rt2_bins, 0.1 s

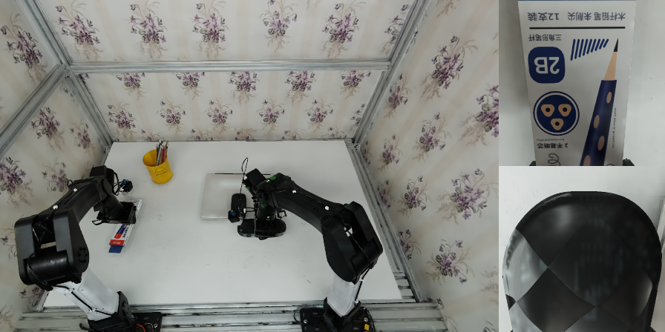R 268 -100 74, 1 10 -99, 100 0 1, 63. L 317 370 51, 12 -2 -99, -9 -100 1, 46. Camera -130 -41 876, 64 -2 -77, -3 -100 1

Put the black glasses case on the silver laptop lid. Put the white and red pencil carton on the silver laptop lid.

0 132 127 129 128 129 117 113 131 119 128 128 128 129 156
